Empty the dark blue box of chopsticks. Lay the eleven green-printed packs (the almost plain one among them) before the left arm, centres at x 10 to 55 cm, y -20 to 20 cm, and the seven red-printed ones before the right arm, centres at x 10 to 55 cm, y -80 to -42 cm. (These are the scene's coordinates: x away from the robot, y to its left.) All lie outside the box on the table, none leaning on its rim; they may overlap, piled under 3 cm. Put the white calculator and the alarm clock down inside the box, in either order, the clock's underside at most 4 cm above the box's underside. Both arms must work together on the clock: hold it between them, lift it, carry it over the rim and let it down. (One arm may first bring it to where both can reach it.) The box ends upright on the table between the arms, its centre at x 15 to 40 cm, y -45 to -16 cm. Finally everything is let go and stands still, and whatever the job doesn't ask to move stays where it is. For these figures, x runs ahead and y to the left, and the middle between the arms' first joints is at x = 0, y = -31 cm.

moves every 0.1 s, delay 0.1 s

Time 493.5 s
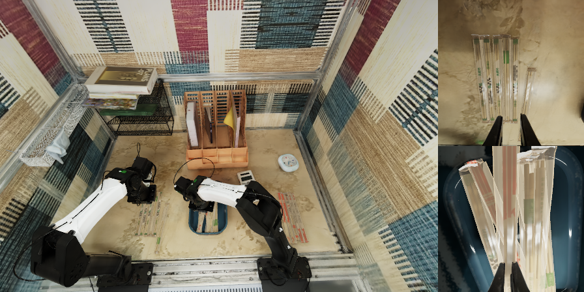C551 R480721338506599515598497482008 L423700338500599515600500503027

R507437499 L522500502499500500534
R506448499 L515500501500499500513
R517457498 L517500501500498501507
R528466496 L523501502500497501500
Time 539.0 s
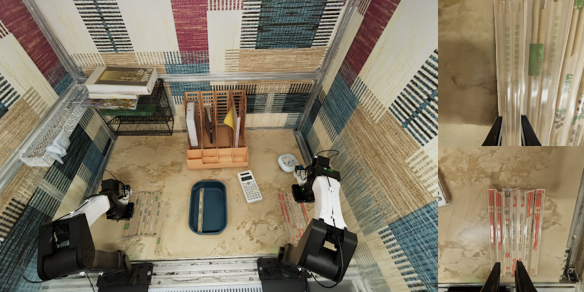C551 R581700339499599515600501503018 L393728332499599515600500504019

L498496501
L498496500
L498496501
L499496501
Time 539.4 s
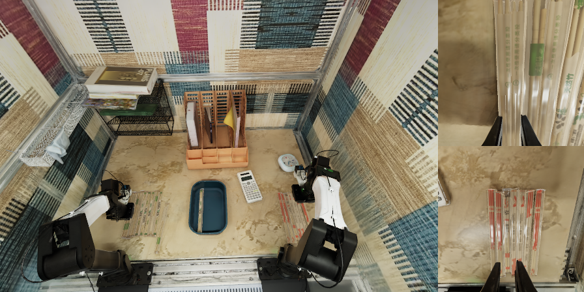C551 R581700339499599515600501503018 L392728332500599515600500503019

L499496502
L500496502
L499496502
L499496502
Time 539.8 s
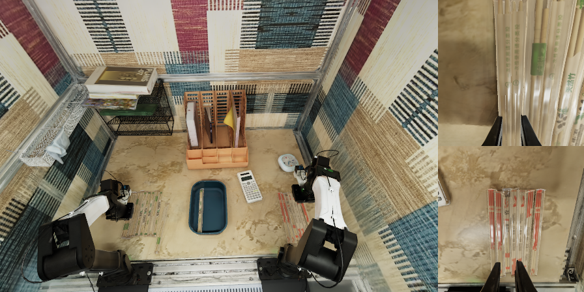C551 R581700339499599515600501503018 L392728332499599516600500504019

L499497502
L500498501
hold
L500499501501500500514
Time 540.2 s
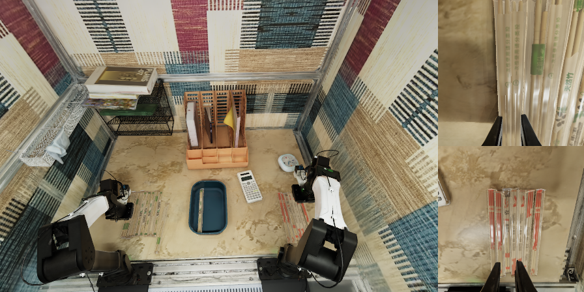C551 R581700339499599515600501503018 L392727332499599516600500504019

L500500501501500500510
L500500501501500500508
hold
hold
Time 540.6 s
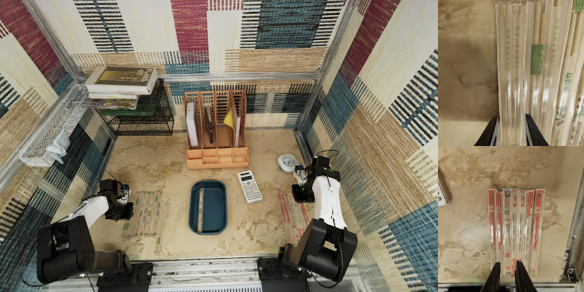C551 R581700339499599515600501503018 L392727332499599517600500504028

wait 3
L500477501
L500454501
L506435503500500500540
L512428504500500500540
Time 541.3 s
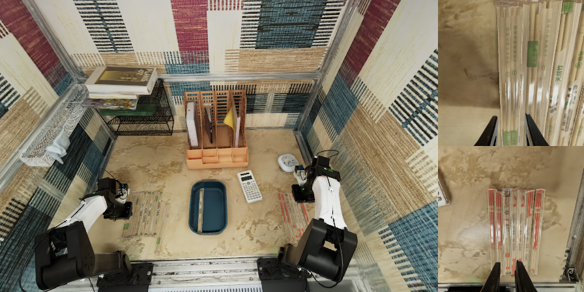C551 R581700339499599515600501503018 L392717333498598519600501504046

L524449497496500499523
L532470491493499498500
L536489490492498498500
L534494494493496499500
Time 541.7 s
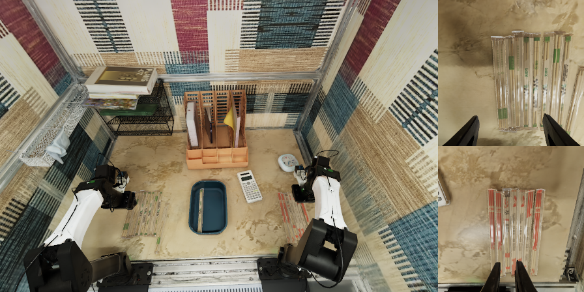C551 R581700339499599515600501503018 L401704334500598518600500499069

L534494501497495500500
L533494506499494501500
L533496507499494501500
L533497508499494501500
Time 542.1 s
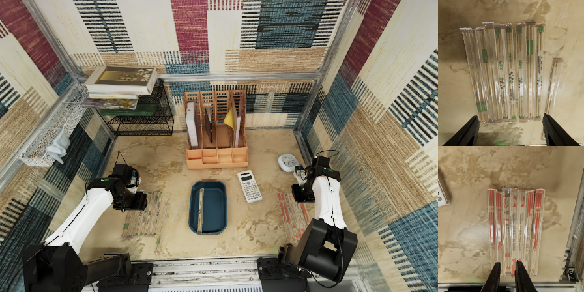C551 R581700339499599515600501503018 L413703334501599516600499498069

L533497509499494501500
L533496510499494501500
L533496510500494501500
L534497509500494501500
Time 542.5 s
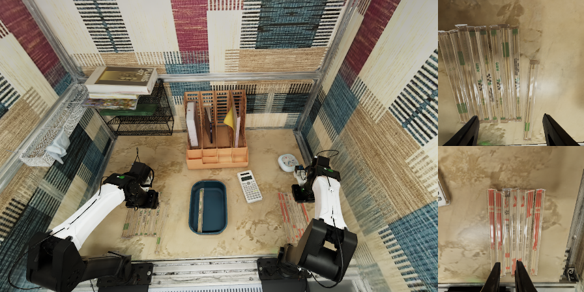C551 R581700339499599515600501503018 L424703335502599514600499498069

L534498509500495501500
L535498509500495501500
L535498510500495502500
L536497509500495502500
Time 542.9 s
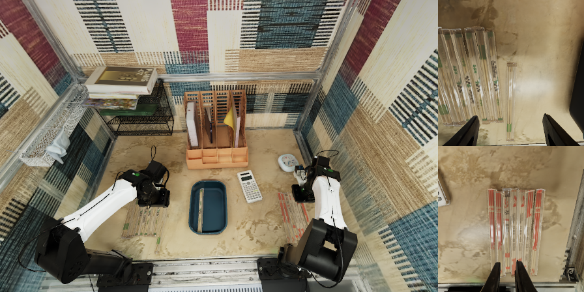C551 R581700339499599515600501503018 L435703336502599513600498498069

L536498509500495502500
L535498508500495502500
L534499508499496502500
L535499507499496502500
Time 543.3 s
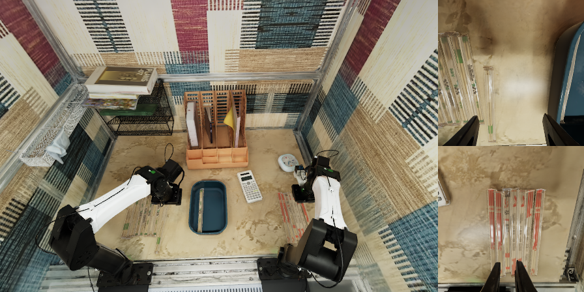C551 R581700339499599515600501503018 L447702338502599513600498499069

L535500507499496502500
L535501506499496502500
L535501505499497502500
L535501505499497503500
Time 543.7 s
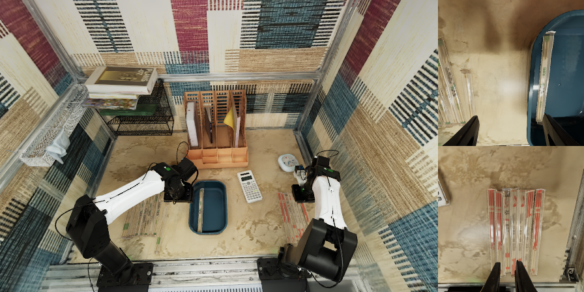C551 R581700339499599515600501503018 L460702340503599512600498499069

L535501505499497503500
L535502505499497503500
L523503503499497503500
L520503502499497503500
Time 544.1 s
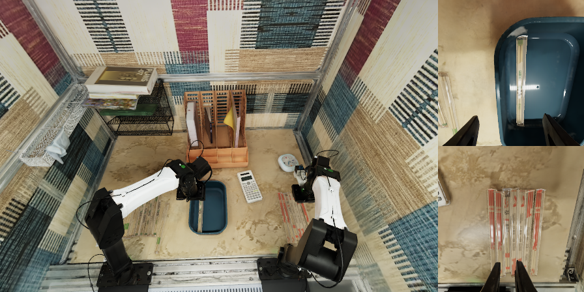C551 R581700339499599515600501503018 L471702342503599511600497499069

L518503501499497504500
L521503503499498504500
L516504501500499504500
L511505500499499504500
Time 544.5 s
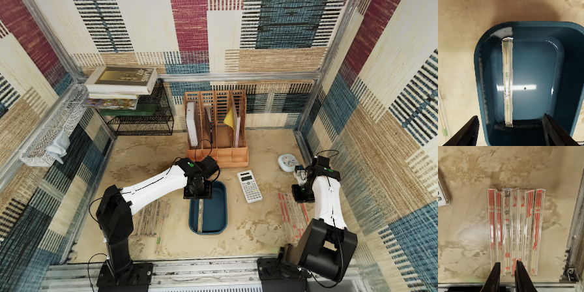C551 R581700339499599515600501503018 L477702343503599511600497500069

L509505500499498504500
L511504502500498503500
L512505502500499503500
L511505501500499503500
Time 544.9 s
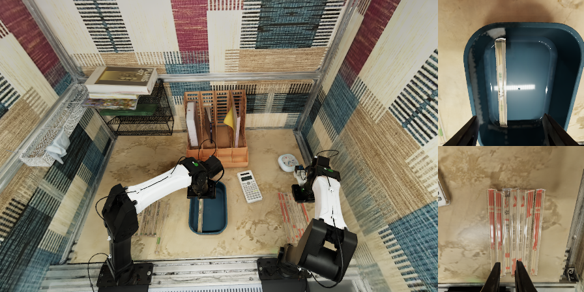C551 R581700339499599515600501503018 L480701343503599510600497501069

L511505501500499504500
L510505501499499504500
L507506500499499504500
L504506500499499504500
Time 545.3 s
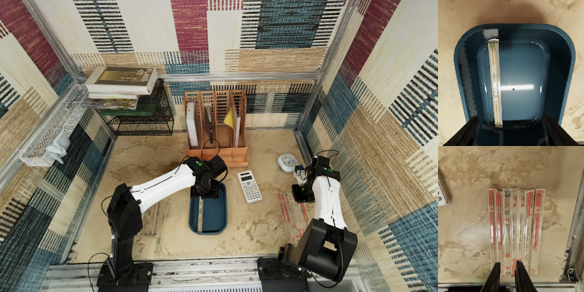C551 R581700339499599515600501503018 L483701343503599510600497500069

L501506499500499504500
L502505500500499503500
L502505500500499503500
L502505500500499503500
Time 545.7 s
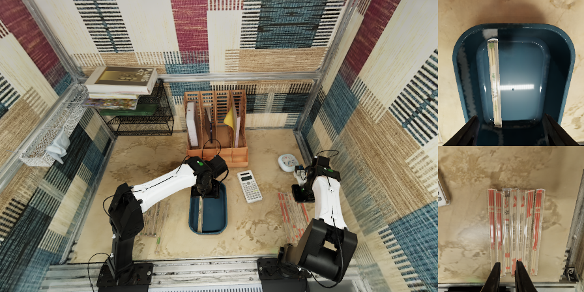C551 R581700339499599515600501503018 L483702343502599510600498501069

L502505500
L501503500
hold
hold
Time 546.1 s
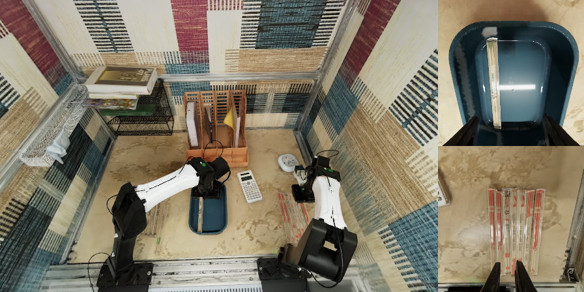C551 R581700339499599515600501503018 L484703343500600510600500501069

hold
hold
hold
L492504493502500500460
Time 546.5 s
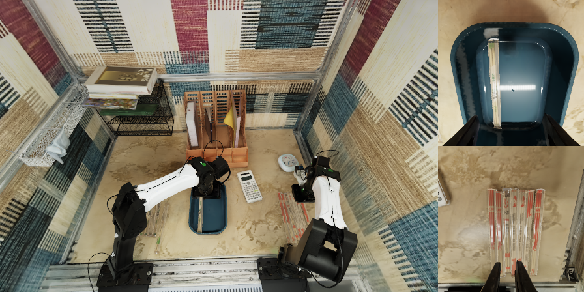C551 R581700339499599515600501503018 L484703343500599510600500502069

L483508486503500500460
L476512480505501500467
L478505481508501497488
L488506490509500494494
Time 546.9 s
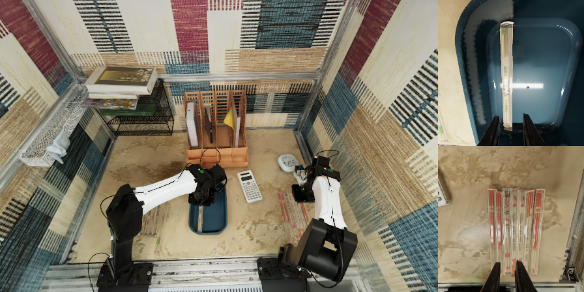C551 R581700339499599515600501503018 L477709337494599509600506501022

L495512496509500493500
L501520501507499494500
L504521502505500495500
L507516504505500494500
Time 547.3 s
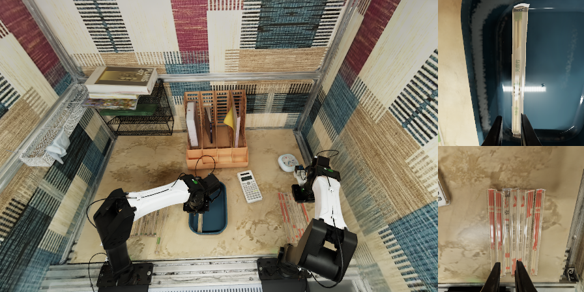C551 R581700339499599515600501503018 L473715334495599513600504501019

L507510504504500495500
L504511502503500497500
L503511502502500498500
L501513500
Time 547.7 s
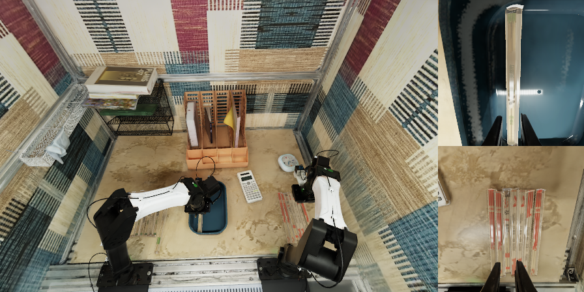C551 R581700339499599515600501503018 L475718335499599516600501501019

L499515499
L499516498
L499515498
L499515498
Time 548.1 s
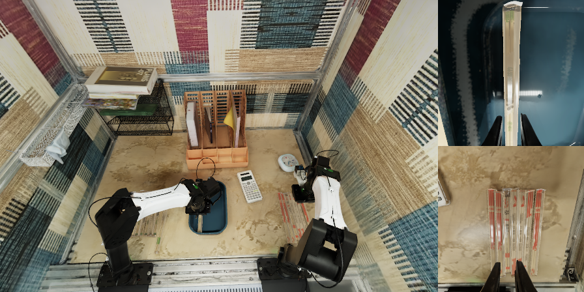C551 R581700339499599515600501503018 L475720335499599516600501501019

L499511499
L498509499
L499506499
L498506498
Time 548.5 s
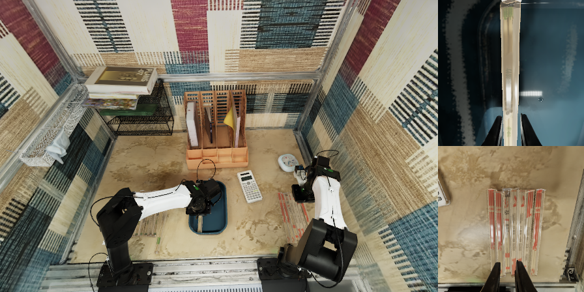C551 R581700339499599515600501503018 L476722335499599517600500501019

L497506498
L497506498
L498505498
L499502499
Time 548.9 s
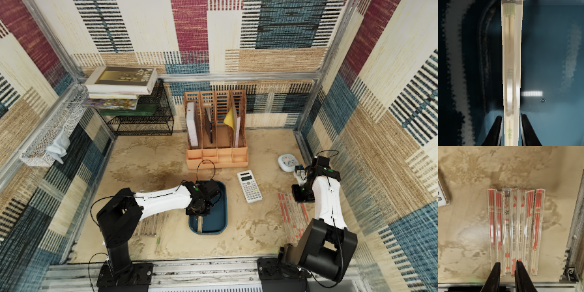C551 R581700339499599515600501503018 L475723334499599517600501501019

hold
hold
hold
hold
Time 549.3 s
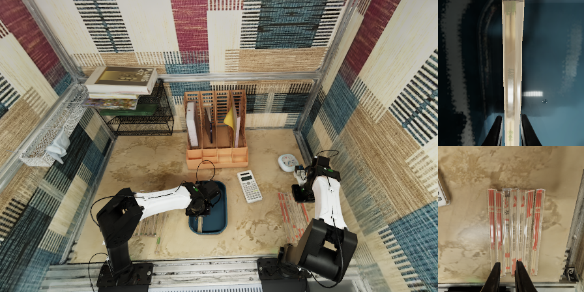C551 R581700339499599515600501503018 L475724334499599517600501501019

hold
L499500501
L498501502
L498504502
L498507502
L498507502
L499508502
L499509502
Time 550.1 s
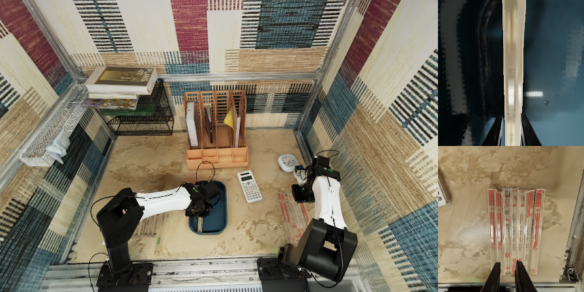C551 R581700339499599515600501503018 L475725334500599517600500501019

L499509502
L499507502
L500504502
L500503502
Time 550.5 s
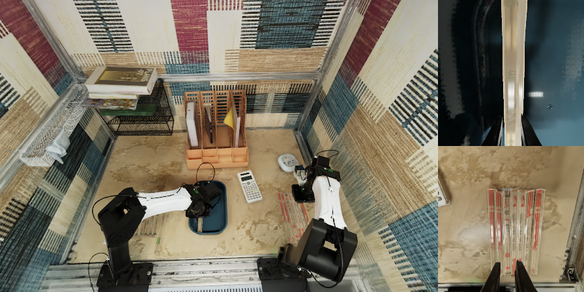C551 R581700339499599515600501503018 L475727334500599517600500501019

L499502502
L498502502
L499502501
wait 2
L500501500500500500481
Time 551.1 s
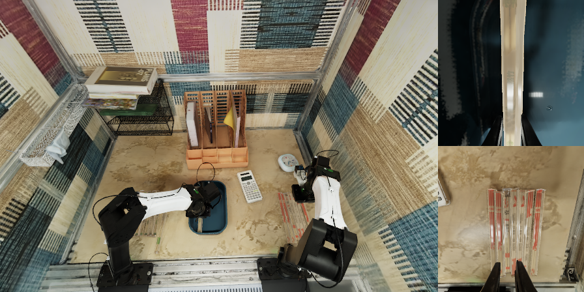C551 R581700339499599515600501503018 L475727334500599517600500501019

L500501500500500500481
L499501499499500500492
L499501499499500500492
L499501499499500500492
L499486499
L499471499
L499457499
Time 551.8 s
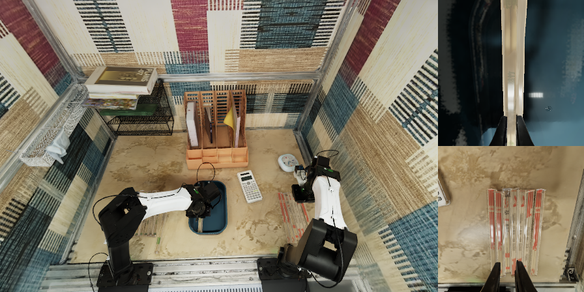C551 R581700339499599515600501503018 L475727334499599517600501501009

L501456501
L501448501501500497492
L498443500502500497492
L497437500502500497492
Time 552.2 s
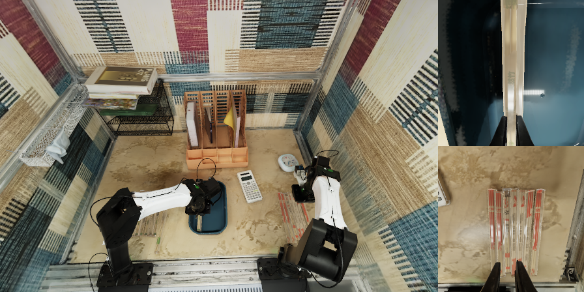C551 R581700339499599515600501503018 L475717334497599515600503500009

L497447499502500497492
L485456498
L472464496
L463468497
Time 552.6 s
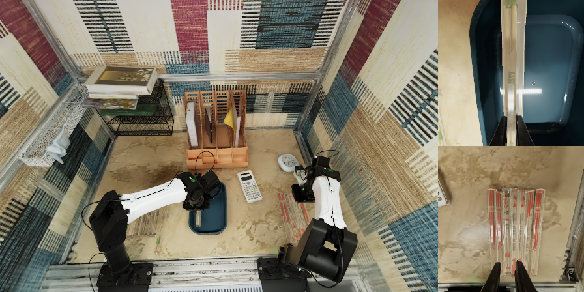C551 R581700339499599515600501503018 L474707335498599517600502500009

L459472496
L459478494
L461483494
R490501506500498500540 L462486494
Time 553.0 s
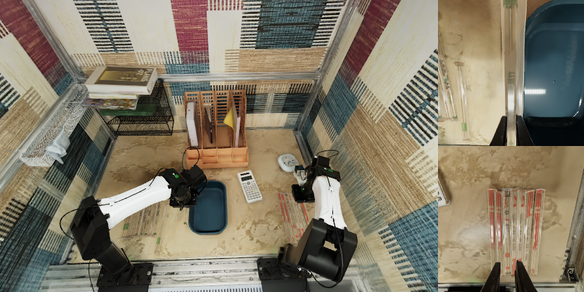C551 R581700339499599515600501503018 L461702335497599517600502502009

R480503511500497500540 L463488495500501497492
R472504516500496500540 L464490495501502497492
R471504518500498499534 L465492495501502496492
R474504519501499499524 L466494495501502496492
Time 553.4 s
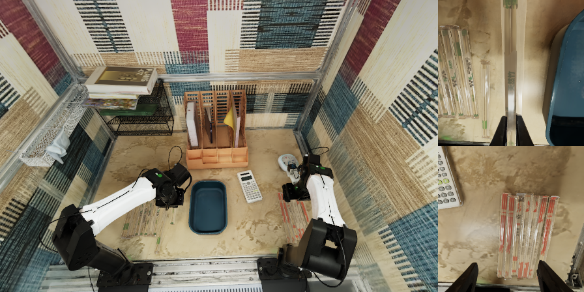C551 R573701341497599514600502510075 L447702335496599515600503504009

R475502521502500498508 L467494497502502496492
R475501523503500498500 L469494499503503496492
R475500525503500498500 L469495500504503496492
R475499525503500498500 L470495500504503495492
